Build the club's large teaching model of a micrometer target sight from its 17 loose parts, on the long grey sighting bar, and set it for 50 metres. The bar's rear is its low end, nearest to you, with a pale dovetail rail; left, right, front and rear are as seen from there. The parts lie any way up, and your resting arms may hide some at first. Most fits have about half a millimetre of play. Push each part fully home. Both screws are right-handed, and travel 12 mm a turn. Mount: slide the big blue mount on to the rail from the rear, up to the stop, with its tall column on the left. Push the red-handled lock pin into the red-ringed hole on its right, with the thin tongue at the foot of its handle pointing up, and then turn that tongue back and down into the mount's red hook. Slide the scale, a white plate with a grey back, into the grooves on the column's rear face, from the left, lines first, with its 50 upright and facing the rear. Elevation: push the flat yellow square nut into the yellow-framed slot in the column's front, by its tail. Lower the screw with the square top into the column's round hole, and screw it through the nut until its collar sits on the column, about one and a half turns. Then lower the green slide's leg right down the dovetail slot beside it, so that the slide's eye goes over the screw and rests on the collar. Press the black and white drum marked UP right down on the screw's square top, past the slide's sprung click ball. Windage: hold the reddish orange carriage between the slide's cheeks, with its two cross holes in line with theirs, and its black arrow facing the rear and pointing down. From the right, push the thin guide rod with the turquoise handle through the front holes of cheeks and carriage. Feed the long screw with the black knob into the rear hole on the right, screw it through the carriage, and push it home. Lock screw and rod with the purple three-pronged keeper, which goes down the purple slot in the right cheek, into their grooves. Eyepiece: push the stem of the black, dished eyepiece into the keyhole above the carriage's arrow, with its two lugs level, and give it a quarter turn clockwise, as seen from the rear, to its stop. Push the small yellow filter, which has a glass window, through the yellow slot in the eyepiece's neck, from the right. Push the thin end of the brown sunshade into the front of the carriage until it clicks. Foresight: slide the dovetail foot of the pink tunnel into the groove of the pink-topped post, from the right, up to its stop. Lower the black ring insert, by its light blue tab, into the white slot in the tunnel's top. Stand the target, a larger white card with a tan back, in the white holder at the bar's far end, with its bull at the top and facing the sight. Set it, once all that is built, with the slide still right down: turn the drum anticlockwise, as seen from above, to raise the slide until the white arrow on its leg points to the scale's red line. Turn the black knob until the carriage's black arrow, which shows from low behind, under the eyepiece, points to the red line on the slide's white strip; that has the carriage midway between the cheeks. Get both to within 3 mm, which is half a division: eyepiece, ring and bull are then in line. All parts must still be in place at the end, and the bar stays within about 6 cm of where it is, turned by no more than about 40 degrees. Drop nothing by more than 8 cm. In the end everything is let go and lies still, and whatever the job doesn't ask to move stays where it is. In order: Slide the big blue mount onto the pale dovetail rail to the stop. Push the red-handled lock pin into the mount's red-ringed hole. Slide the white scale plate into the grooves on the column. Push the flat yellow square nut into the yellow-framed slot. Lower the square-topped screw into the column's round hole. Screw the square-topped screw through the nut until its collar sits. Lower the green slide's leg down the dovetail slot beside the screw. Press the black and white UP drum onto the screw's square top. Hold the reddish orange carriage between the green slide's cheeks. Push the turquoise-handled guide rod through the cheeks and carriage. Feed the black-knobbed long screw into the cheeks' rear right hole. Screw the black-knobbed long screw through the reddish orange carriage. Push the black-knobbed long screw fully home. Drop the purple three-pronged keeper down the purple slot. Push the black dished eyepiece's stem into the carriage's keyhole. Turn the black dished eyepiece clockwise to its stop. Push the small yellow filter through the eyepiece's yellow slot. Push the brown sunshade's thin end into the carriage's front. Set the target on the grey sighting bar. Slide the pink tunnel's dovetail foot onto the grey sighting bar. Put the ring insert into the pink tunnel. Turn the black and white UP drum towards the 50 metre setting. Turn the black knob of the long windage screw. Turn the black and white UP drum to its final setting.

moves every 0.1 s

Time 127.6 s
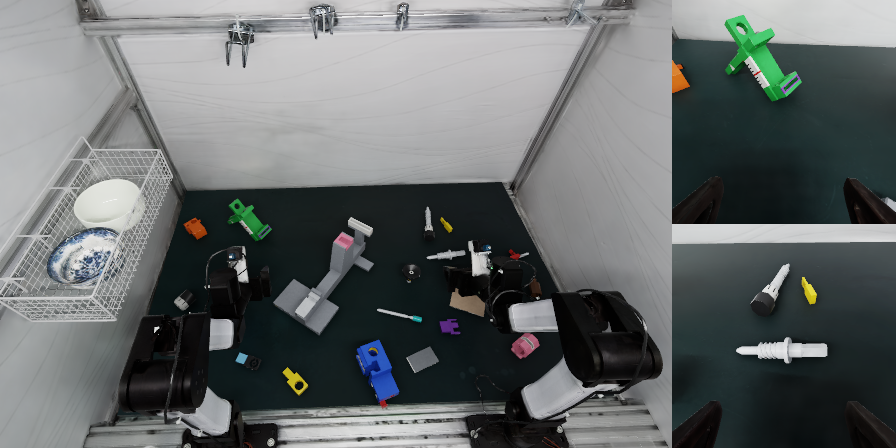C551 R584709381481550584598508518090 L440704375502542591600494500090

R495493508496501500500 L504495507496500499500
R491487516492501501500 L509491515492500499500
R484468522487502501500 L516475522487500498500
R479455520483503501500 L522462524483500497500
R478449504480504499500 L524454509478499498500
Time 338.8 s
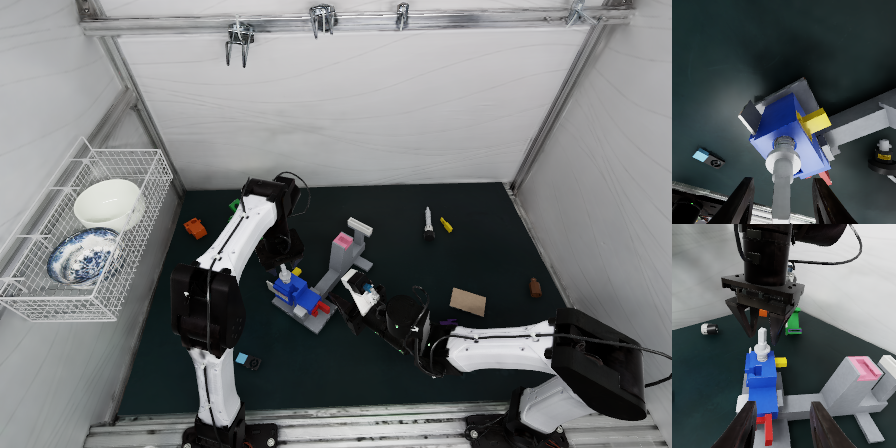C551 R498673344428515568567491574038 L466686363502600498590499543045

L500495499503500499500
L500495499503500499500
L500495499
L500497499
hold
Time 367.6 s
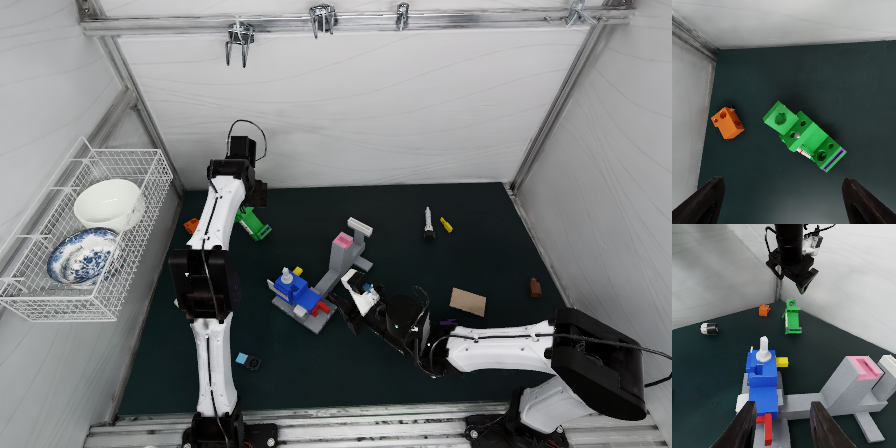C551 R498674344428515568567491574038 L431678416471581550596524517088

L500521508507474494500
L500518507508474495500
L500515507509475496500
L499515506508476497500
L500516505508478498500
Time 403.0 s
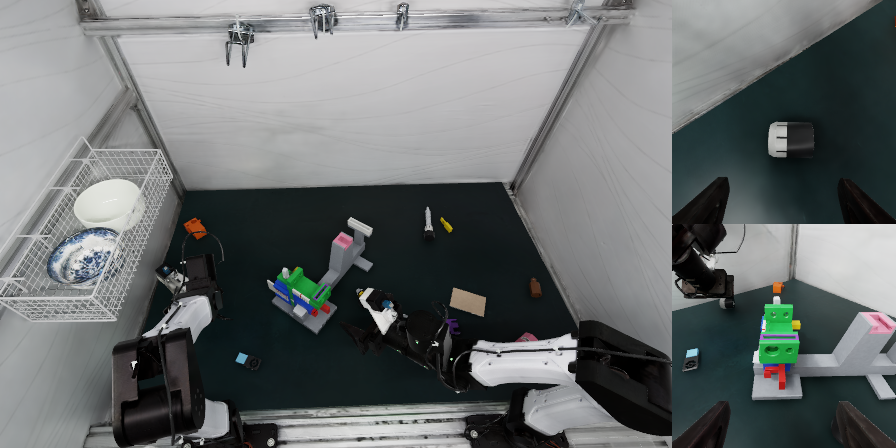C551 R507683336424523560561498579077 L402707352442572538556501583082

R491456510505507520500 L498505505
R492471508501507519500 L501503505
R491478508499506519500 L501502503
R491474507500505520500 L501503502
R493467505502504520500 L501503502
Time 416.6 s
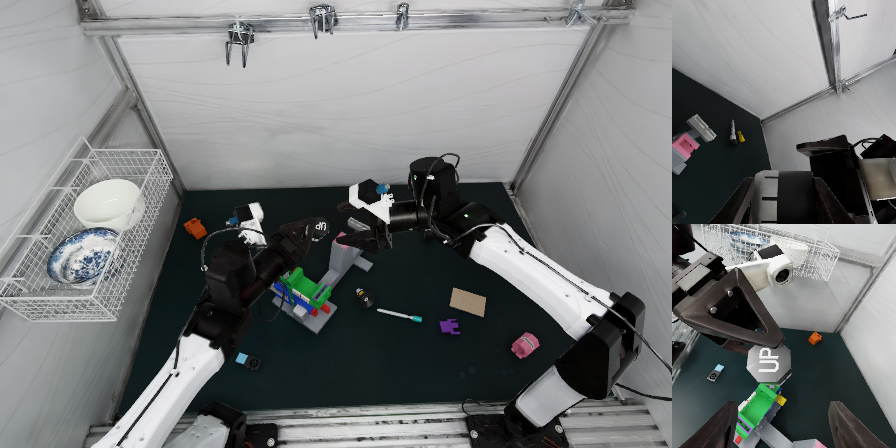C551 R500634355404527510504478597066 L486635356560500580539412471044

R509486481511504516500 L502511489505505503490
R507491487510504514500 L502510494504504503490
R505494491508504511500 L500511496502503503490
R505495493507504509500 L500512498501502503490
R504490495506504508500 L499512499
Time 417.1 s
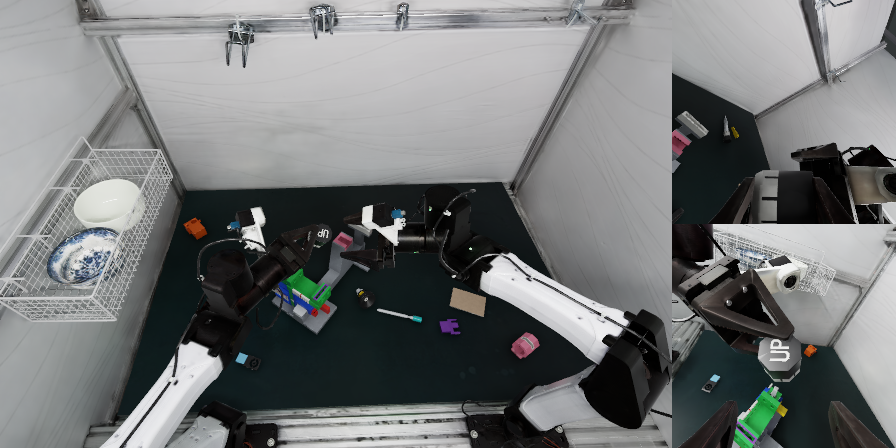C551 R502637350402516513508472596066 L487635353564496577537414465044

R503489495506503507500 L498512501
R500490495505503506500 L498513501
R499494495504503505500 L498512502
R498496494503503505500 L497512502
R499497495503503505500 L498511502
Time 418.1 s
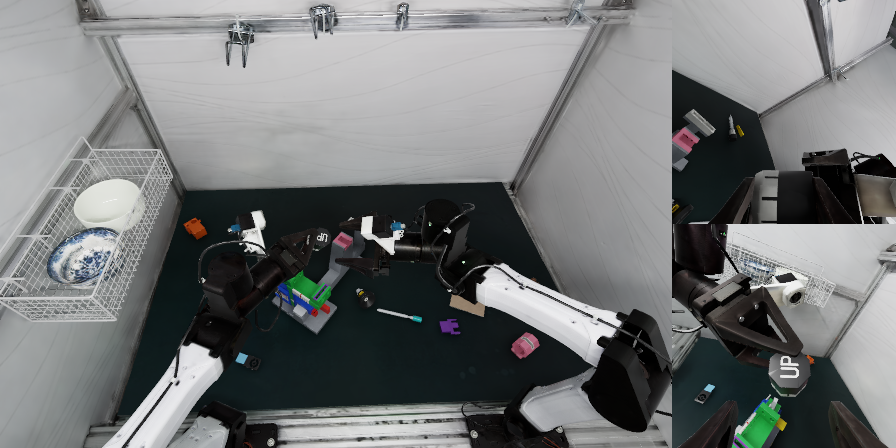C551 R500638348401507513510468594066 L487638353564498577539415465044

R504494499501503502500
R504495499501503501500
R502495499
R501498500
hold
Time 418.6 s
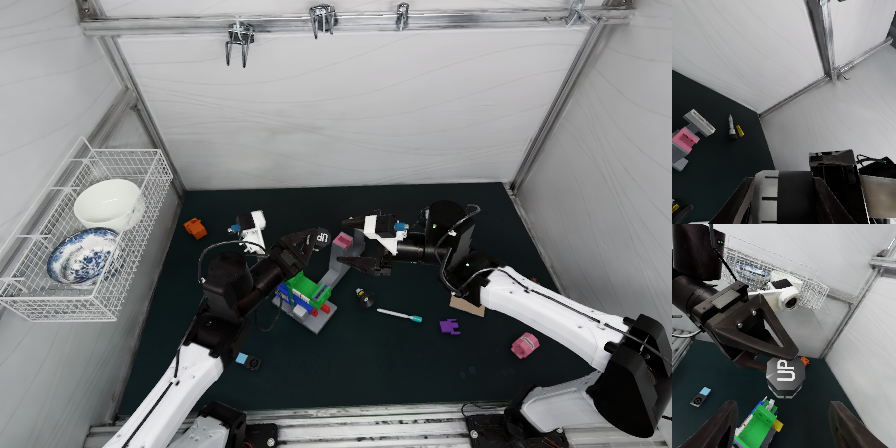C551 R500636347401506516513467593066 L487638353564498577539415465044

R500503501
R500502500
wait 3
R492501502
R485501504
R482501505
R482499508
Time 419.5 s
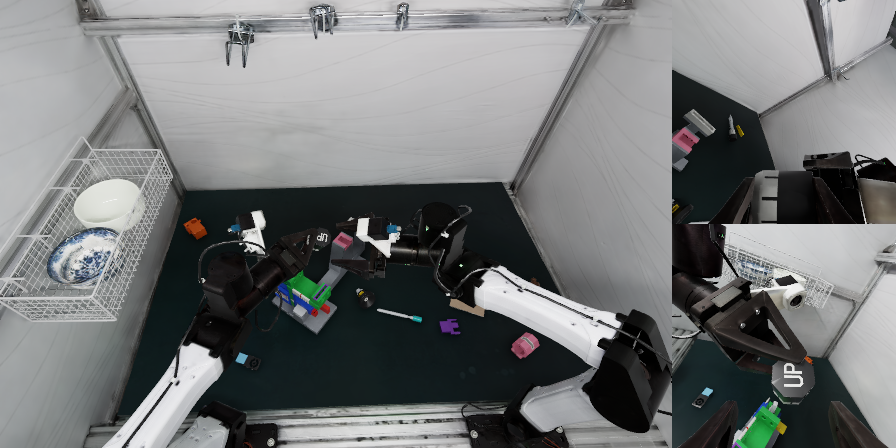C551 R498637347401507515512468594066 L487638353564498577539415465044

R485496509
R487494508
R487494507500501502500
R489495506
R489495506
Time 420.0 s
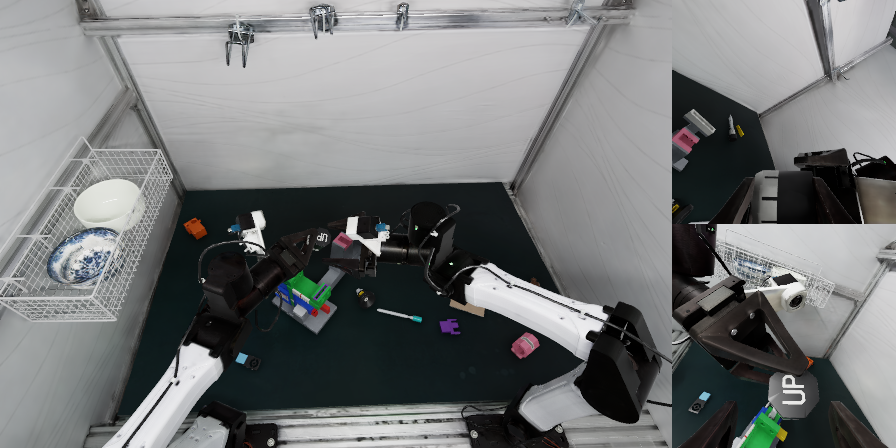C551 R494638348402507516513468594066 L487638353564498577539415465044

R488495507
R489494507
R491495506
R494495505
R495494505
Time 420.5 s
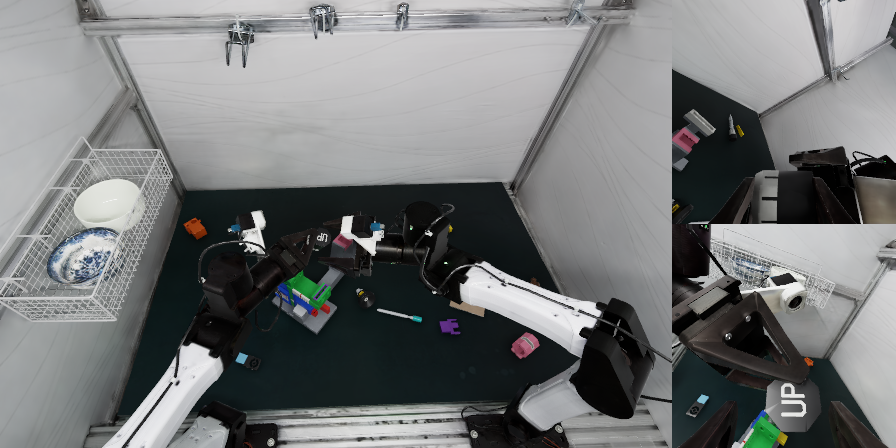C551 R491638348402507516513469594066 L487638353564498577539415465044

R496494505
R495494504
R496496503
R498498502
hold
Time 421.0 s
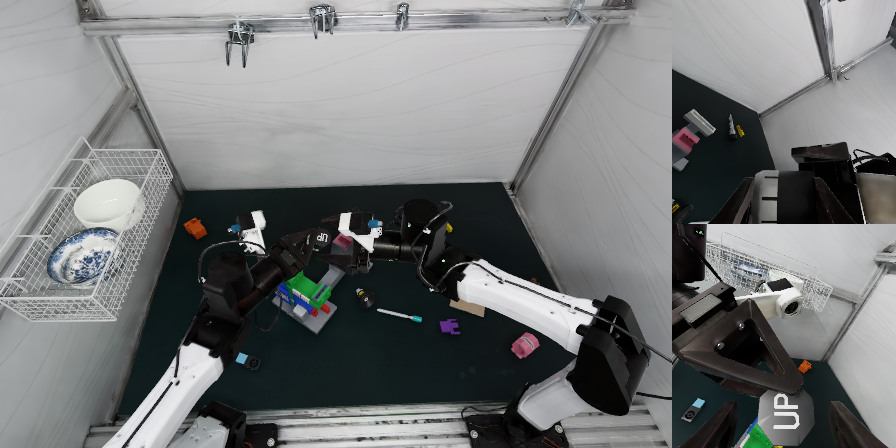C551 R490637349402506516514468594066 L487638353564498577539415465044

hold
hold
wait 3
R500500500500500500460
R500500500500500500460
R500500500500500500476
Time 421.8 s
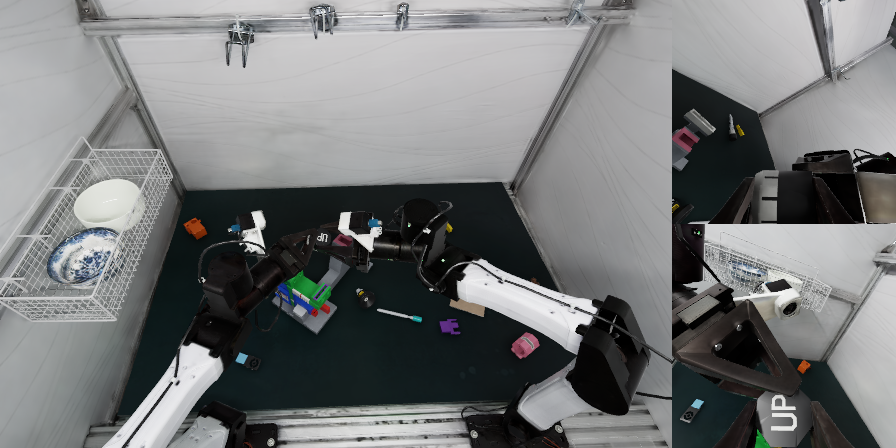C551 R490636350402506517514468594036 L487638353564498577539415465044

R500501500500500500488
R500501500500500500488
R500501500500500500488
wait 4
L500500500501500500533
L500500500501500500533
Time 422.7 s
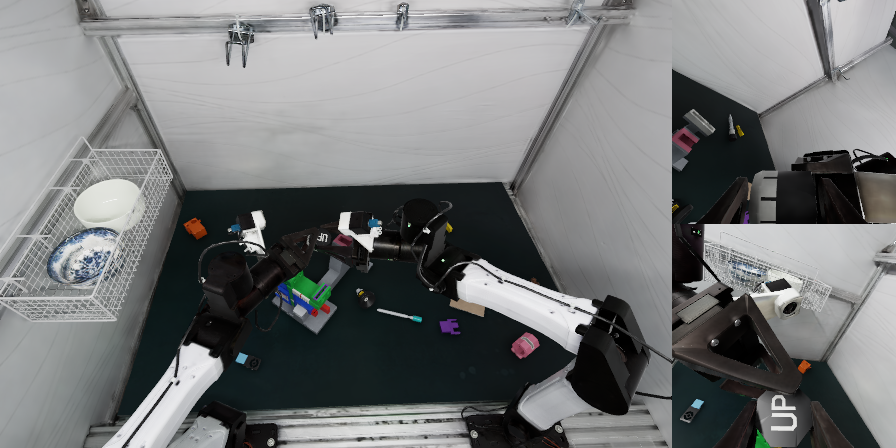C551 R490637350402506517514468594036 L487638353564498577539415465064

L500500500500500500522
hold
L500502500
L500502500
L496502496
L492502491
R511499499 L486503483
R521499498 L483505476
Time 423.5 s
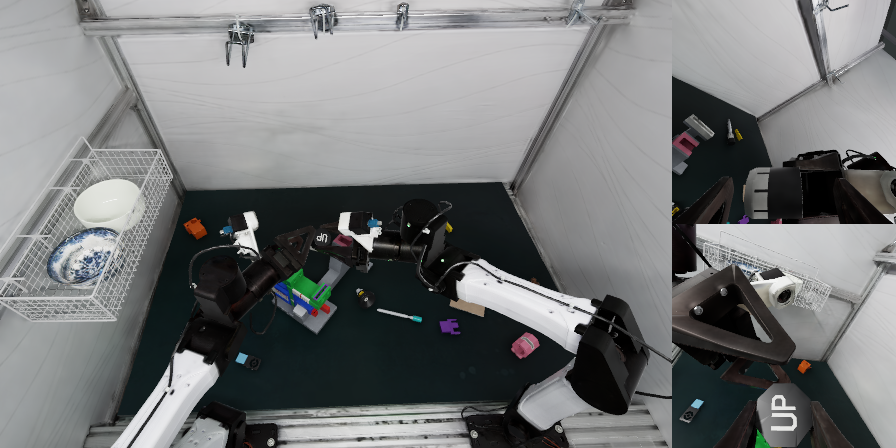C551 R491637350402506517514468594036 L483635351563494578539416463076

R515505503495502497490 L478512473497498503500
R507506509491505495490 L476517473496496506500
R490511514487506493490 L479523482494493510500
R479517520484508491490 L484527492493491514500
R477522520485508491490 L490528501492492514500
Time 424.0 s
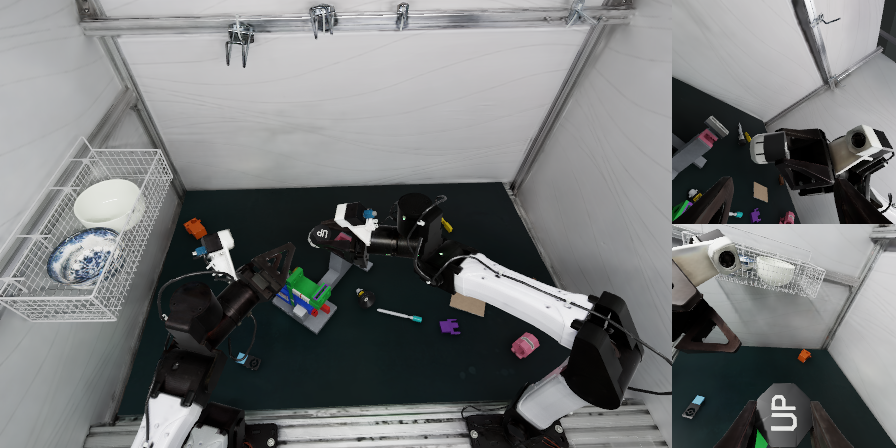C551 R489640355403513521518477596036 L474636342557497582547419465076

R475531517484508490490 L489525504492490515500
R476533516484509489490 L487516503495490516500
R475528516486509490490 L486510501497490516500
R474530514487509490490 L485510501497490517500
R475534513487509490490 L484512500496489518500
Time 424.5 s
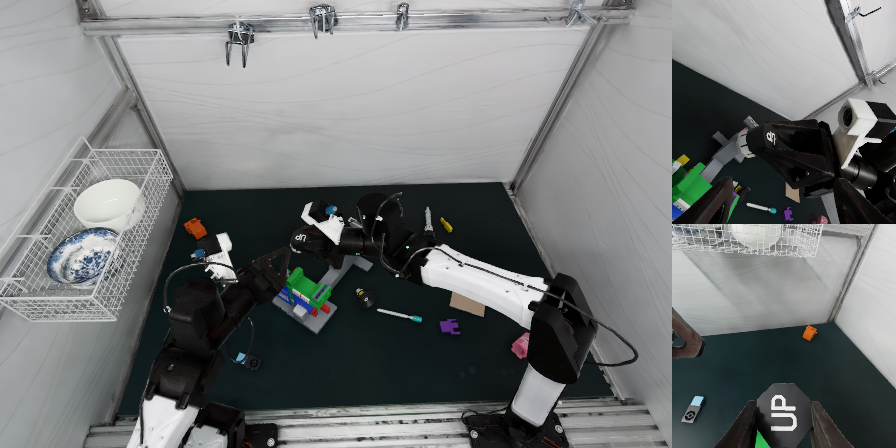C551 R477651360408528527525490596036 L470641343546511588563426477076

R479532511488508490490 L486511500496490517500
R482531509490508491490 L483512499496490520500
R486528507491507492490 L480514498495489522500
R487525505493506493490 L477515497494489525500
R487524504494505493490 L477515495493489527500
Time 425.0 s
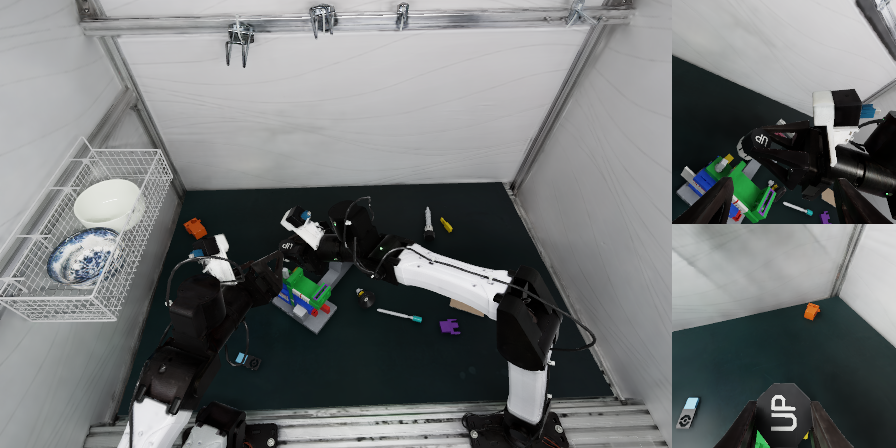C551 R470662363413539530531497595036 L465643342533522592578439486076

R492517503496504495490 L482513496494492521500
R494516502496503495490 L483513495494493519500
R495515502497503496490 L482513494495493518500
R494514502497503496490 L484510494495494517500
R495512500497502497490 L488507494496496514500
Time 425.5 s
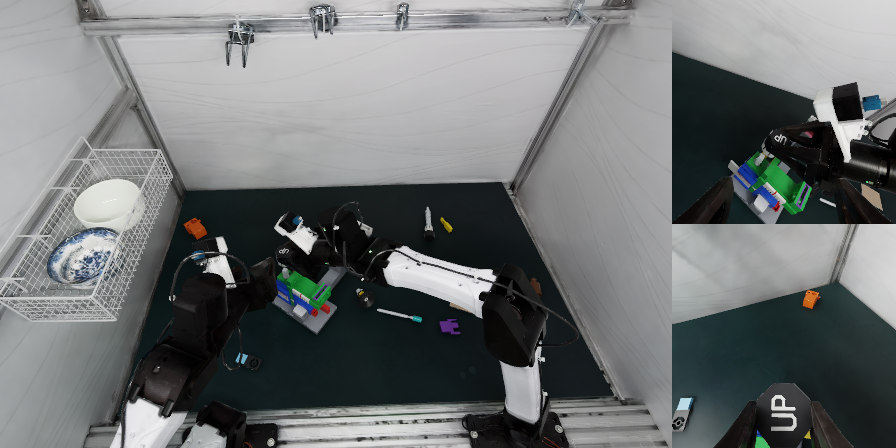C551 R467669364416545532535499594036 L458646341518533593590457497076

R496511500498501497490 L490505495497497511500
R498509500 L492505496497498509500
R498509500499500498490 L493504496497498508500
R497511500498500497490 L494503496498499507500
R497513500498500497490 L494502496498499507500
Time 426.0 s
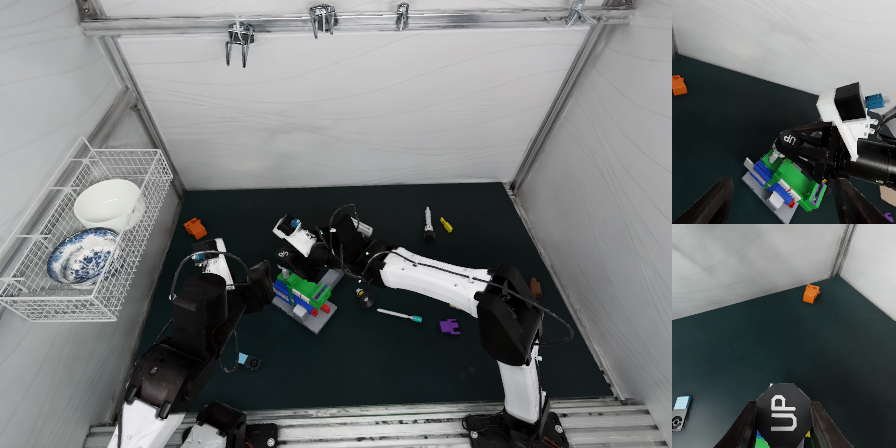C551 R467672364418547532536500593036 L456647340513536592593464500076

R497512499498500497490 L495503496498499506500
R498507499 L496501497498499505500
R498503498 L497500497499499504500
R498502499 L498500497499500503500
R499502499 L499501498499500503500
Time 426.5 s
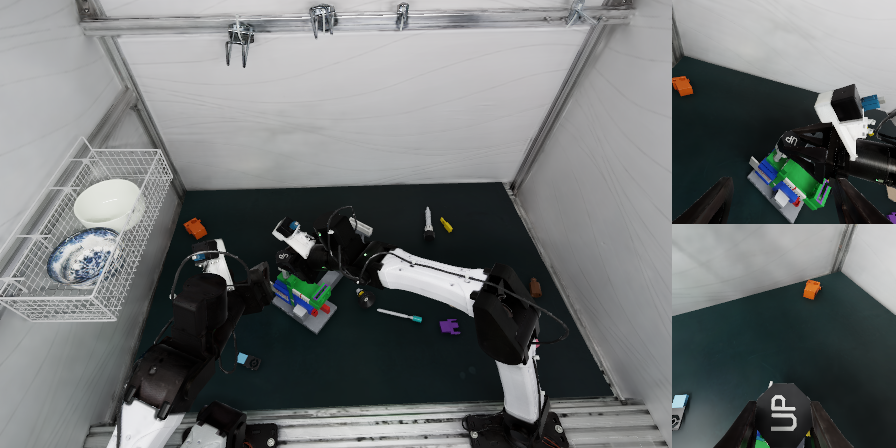C551 R466674364418548532536500593036 L455648339512537592594467501076

R499502499 L499501498
R499503499 L499500498
R499502499
R499502499
hold
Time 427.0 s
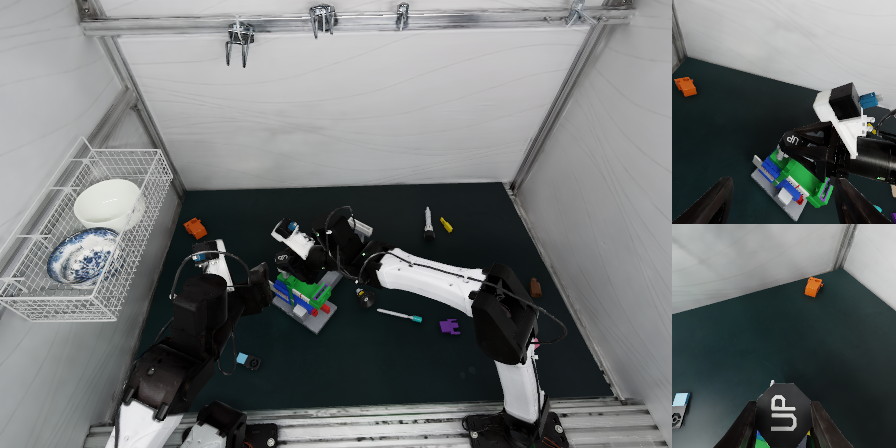C551 R466675364419549531536500593036 L455648339511538592595469502076

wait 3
R500501500
R500503500
R500505500
R500506500
R500508500499500499490
R500508500
R500507500
R500505500
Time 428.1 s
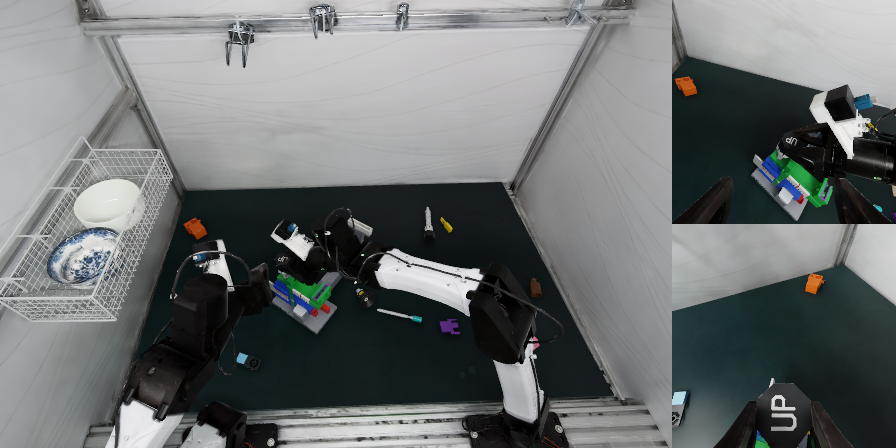C551 R466676364419550531536501593036 L455648339511538592595469502076

R500503500
R500502500
R500502499
R500502499
R500502499
R500502500
R500502500
R500502500
R500502500
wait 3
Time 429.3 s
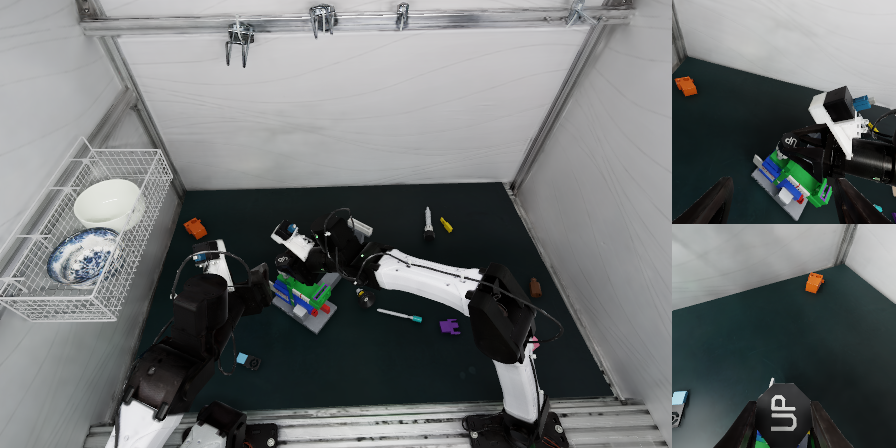C551 R466677364419550531536501593036 L455648339511538592595469502076

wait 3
R500501500
R500503499
R500505500
R500506500499499499490
R501508500
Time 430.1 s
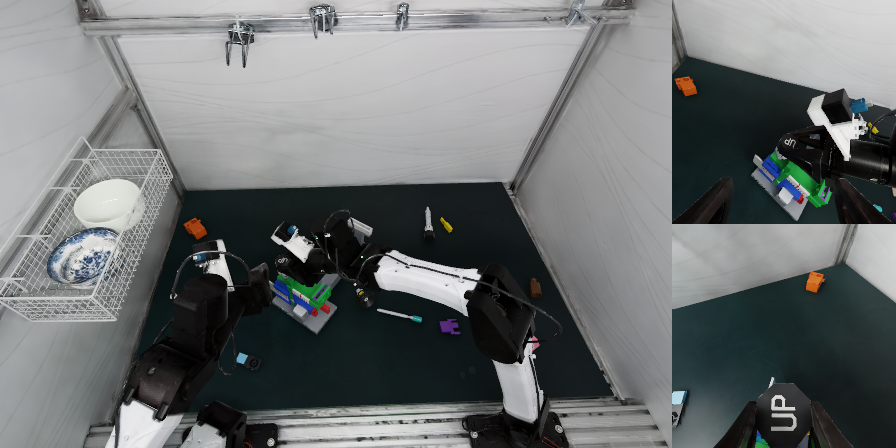C551 R466678364419550531536501593036 L455648339511538592595469502076

R502510500498500498490
R502510499
R502510499
R502510499
R502511499498500498490
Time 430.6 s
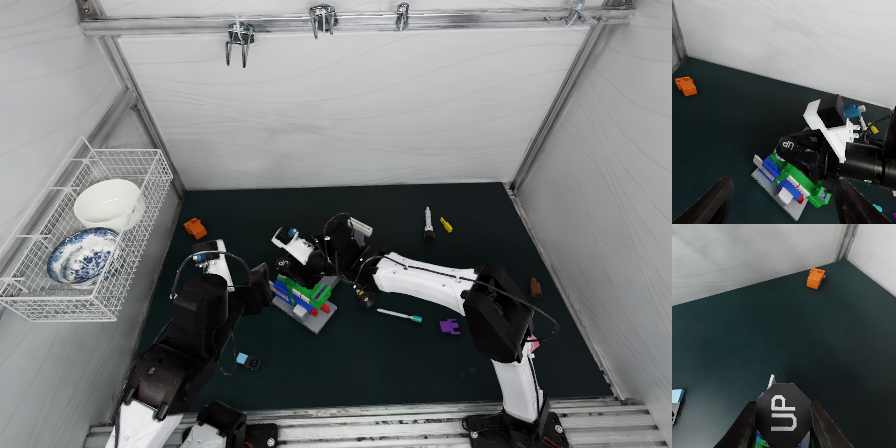C551 R466681364419551531536501593036 L455648339511538592595469502076

R502512499498500498490
R502513499
R502514499
R502511499
R502508499
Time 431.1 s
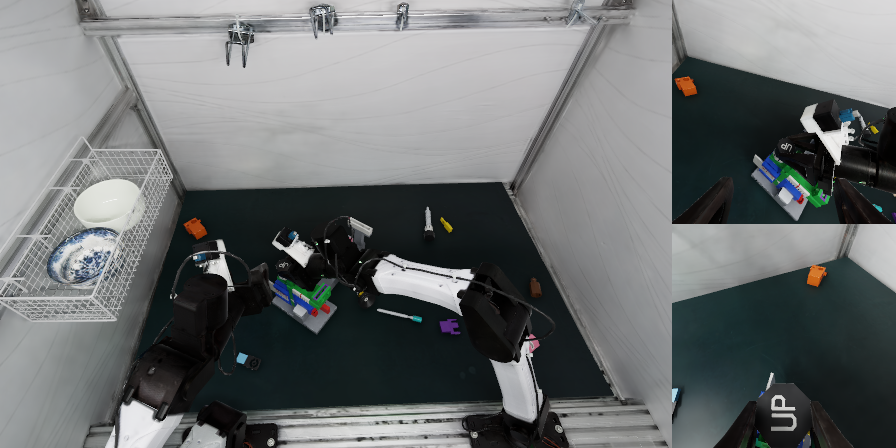C551 R466683364419550531536501593036 L455648339511538592595469502076

R503508499498500498490
R503508499498500498490
R503508499498500498490
R503508499498500497490
R503508499498500497490
R503508499498500497490
R503508499498500497490
R503507499498500497490
R503507499498500498490
R503507499498500498490
R503507499498500498490
R502507499498499498490
R501503499499500499490
R500499500500500500490
R500499499500500500529 L498500512500497501500
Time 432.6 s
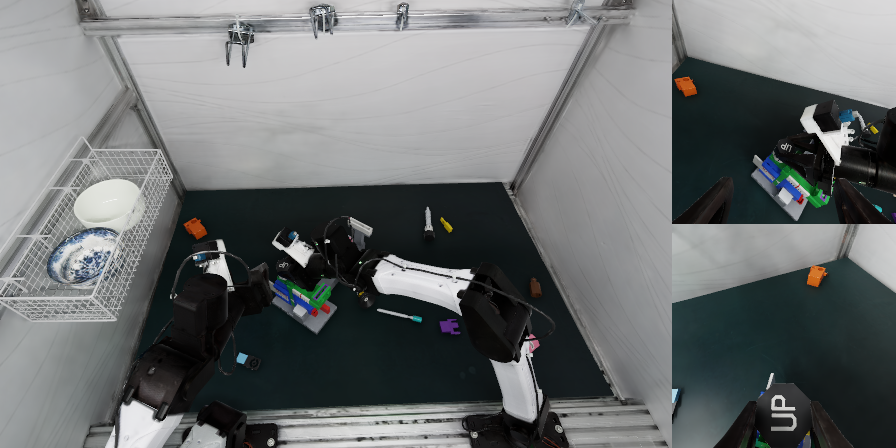C551 R466683364419551530536501593040 L455648339511538592595469502076

R500500500500500500529 L496499524500494502500
R499497501501500501519 L493500537500491503500
R497486503504500505500 L489499543501489504500
R495477505506500507500 L486496542502489504500
R500472504506500508500 L484494541504489504500
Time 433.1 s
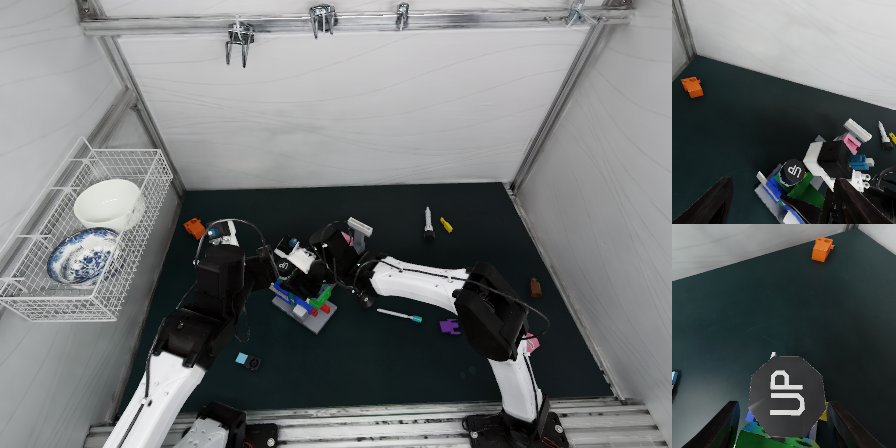C551 R468690362423558528536503593063 L454652353501544590596473512076

R505468502507500508500 L483494542505489505500
R511468499506500508500 L482497540505489505500
R517461497507500509500 L480499540504489505500
R524463495506500507500 L478501540504489505500
R528466492504500505500 L477501539504489505500
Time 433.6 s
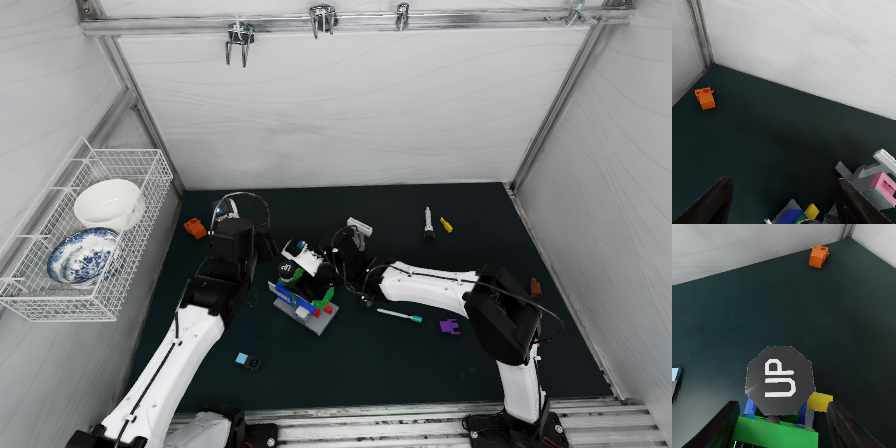C551 R472689360421554530537502593063 L449656370489544589595478523076

R533462489504499503500 L476505538504489505500
R535460487506499502500 L475507536503489506500
R531460487507499503500 L474507534503489506500
R531460484510498503500 L473508533503489506500
R533460484512498502500 L472510531503490505500
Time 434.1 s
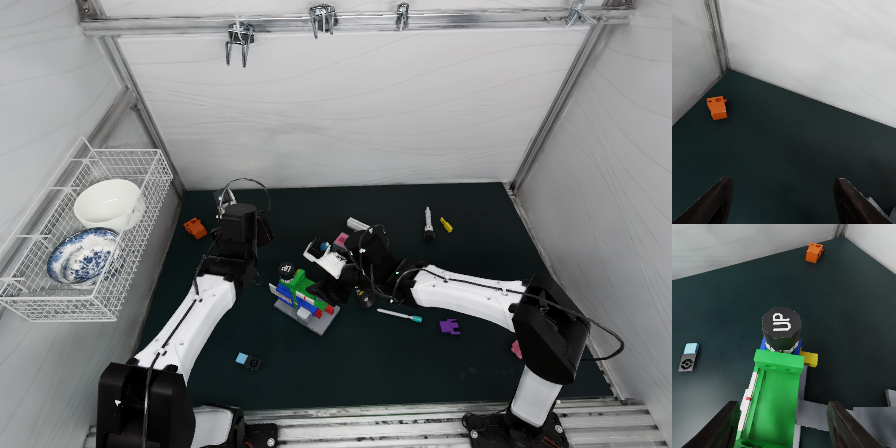C551 R486682354423556530537500593063 L441664384477544587592483534076

R535462483513499501500 L471511530503490505500
R537467483514499501500 L470514529502490505500
R539474483515500500500 L470515528502490506500
R540481484515500499500 L469517527502490506500
R538488486516501498500 L468519524501490506500
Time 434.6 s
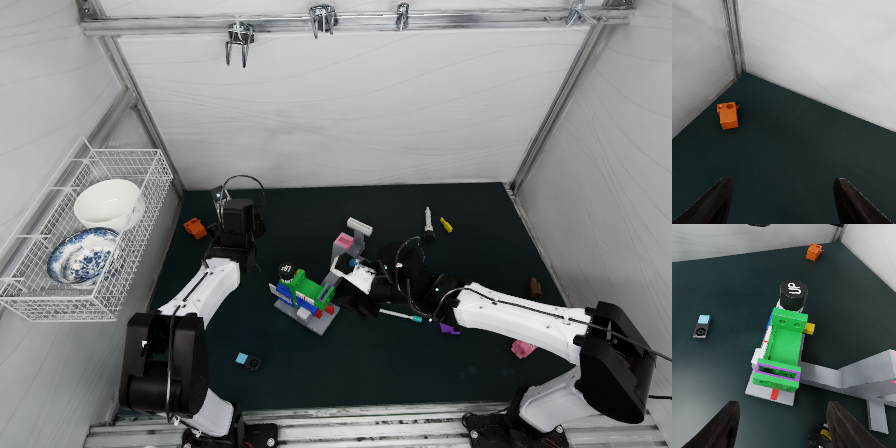C551 R502678344424555534534490594063 L432674394466544583589487543076

R536493487516501497500 L466520523501490505500
R534497489515501498500 L467519521501490505500
R526495493514500499500 L466521519501490505500
R520491496513500500500 L466523518500490506500
R514487500512501502500 L469521515500491505500
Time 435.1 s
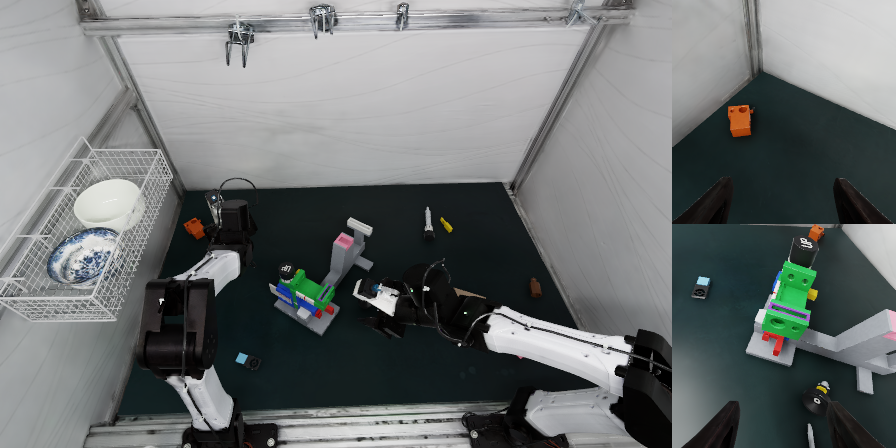C551 R513684338427558537531480593063 L423684402457543579585490552076

R508483504511501503500 L468523513500491505500
R503481506509501504500 L467524512500491505500
R500479508508501505500 L467523511500491505500
R499480508508502505500 L466527510499491505500
R499480508508502505500 L465528508499491505500
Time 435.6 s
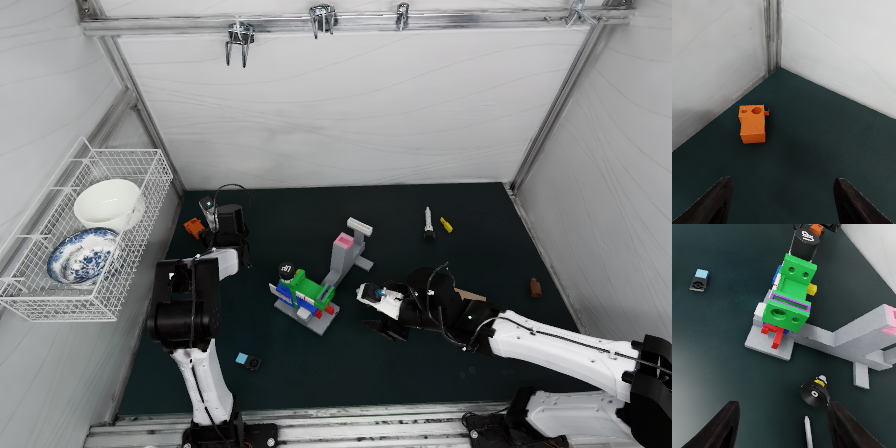C551 R516684337428558539531477592063 L412696407448543574580494560076

R499480508508501505500 L466528508499492505500
R498481506507501505500 L467527506499492505500
R499486505505501504500 L471522505499493504500
R499493503503501502500 L475517504500494504500
R500498501 L478514503500495504500
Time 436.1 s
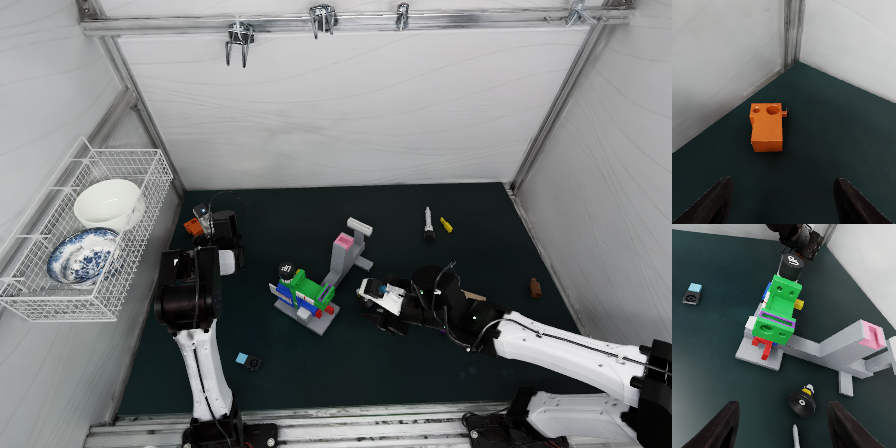C551 R515679339426552543533472590063 L403706410442542570576497565076

L480512501499495503500
L482512500498496503500
L483511500498496503500
L484511500498496503500
L485512500498497502500
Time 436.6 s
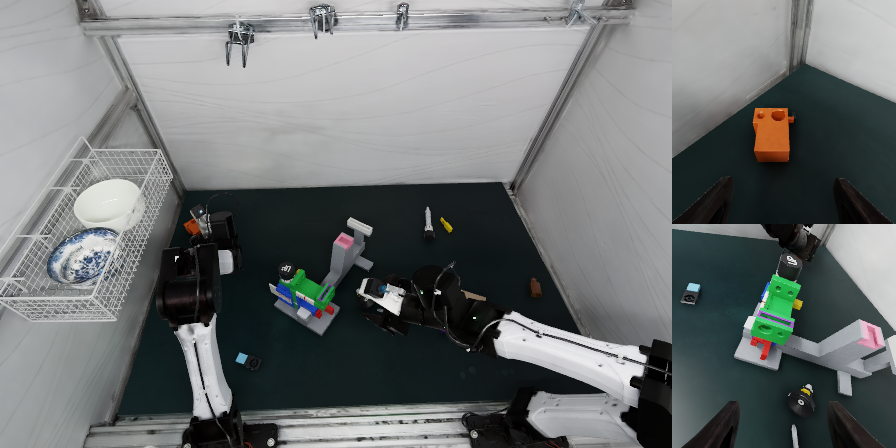C551 R516679339426552544534472590063 L400708412440540569575497566076

L485512499497497502500
L485511499497497502500
L487510498497497502500
L490509497497498502500
L492508496497498501500
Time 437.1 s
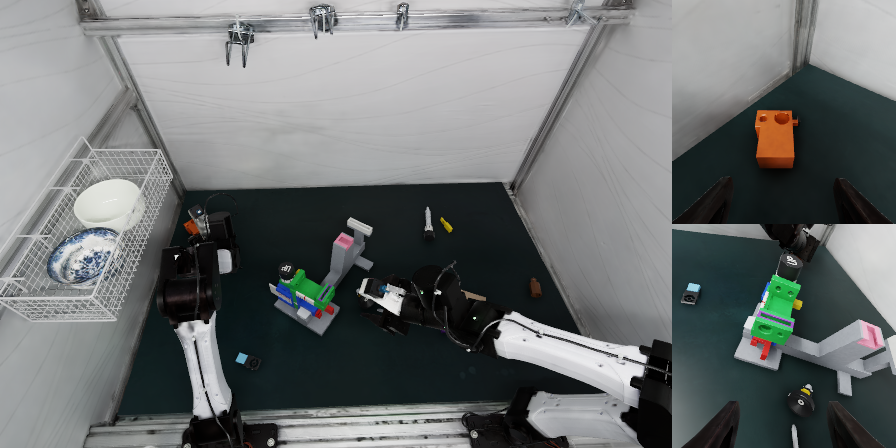C551 R516679339426552544534472590063 L398710413439540569574497567076

L492508496497498501500
L492508496497498501500
L492508495497498501500
L493508496497498501500
L495506496
L498504498
L499502498
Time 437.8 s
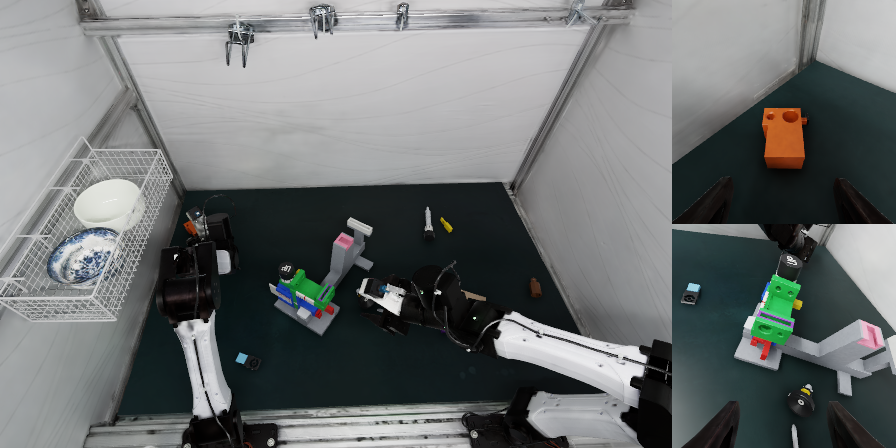C551 R516679339426552544534472590063 L396711412438541567573499568076

L500501499
hold
L496505505
L492507510
L491508512
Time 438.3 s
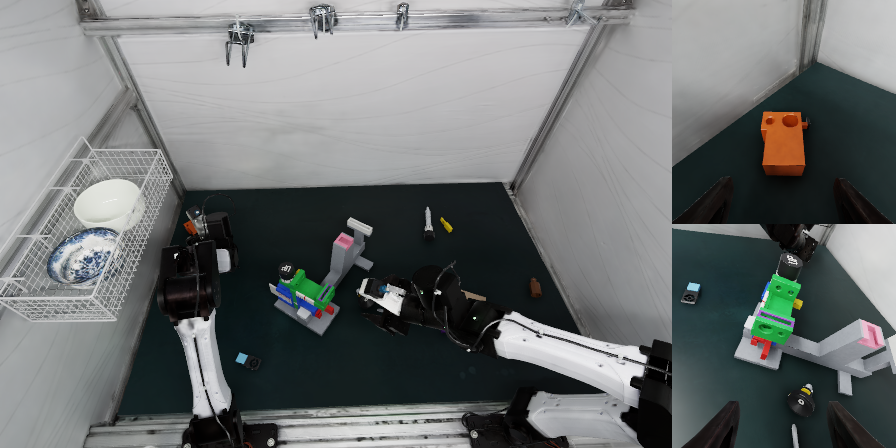C551 R516679339426552544534472590063 L394712414437540566572500569076

L491509510
L494507508
L496506508
L498505508
L499505507
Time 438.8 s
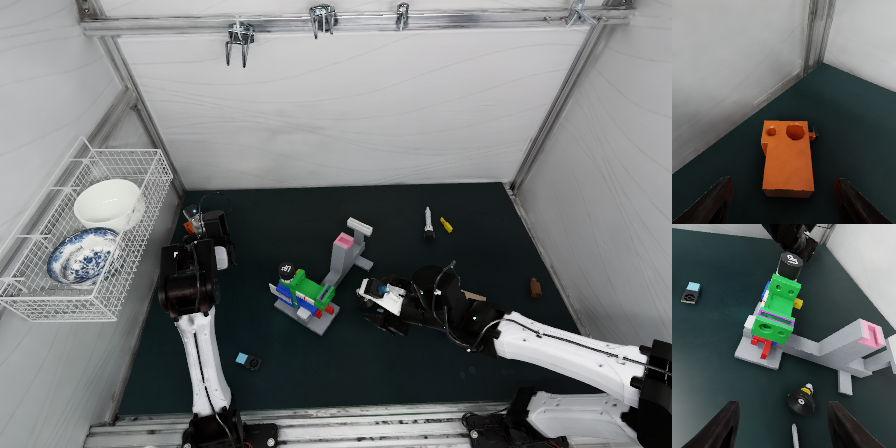C551 R516679339427552543533472590063 L390714417436540565572500570076

L499505507
L498505507
L498505506
L500504504
L502503502
